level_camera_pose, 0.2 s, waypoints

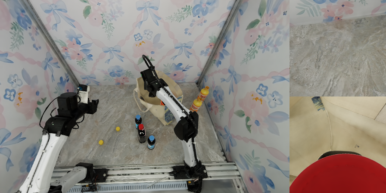R 50 645 607, 9 64 76, 100 -6 -6, 35. L -298 574 409, 13 52 84, 99 1 -15, 56. Camera 918, -1 80 61, 100 1 0
R512661402509564576600494494035 L425643352513552584599501485056

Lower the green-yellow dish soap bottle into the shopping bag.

R511671407506566575600499493000
